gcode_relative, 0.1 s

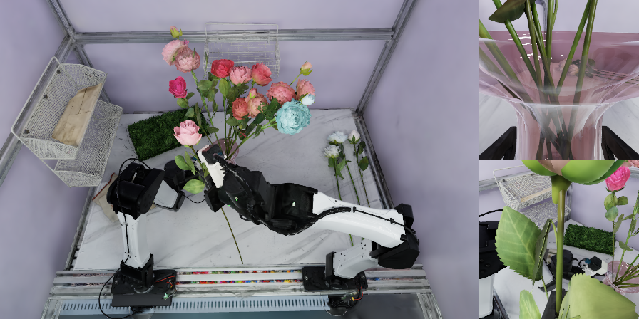R 165 80 402, 65 69 -32, 71 -70 -8, 1. L 370 51 133, 42 -91 -1, -91 -42 1, 77. Camera -194 -6 994, 56 0 -83, -2 -100 -1

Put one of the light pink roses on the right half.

T1 G91 G1 X-3.0 Y-2.8 Z-5.6 A-0.1 B1.1 C-0.3 S0.0
T2 G91 G1 X0.0 Y0.0 Z0.0 A0.0 B0.0 C0.0 S69.5
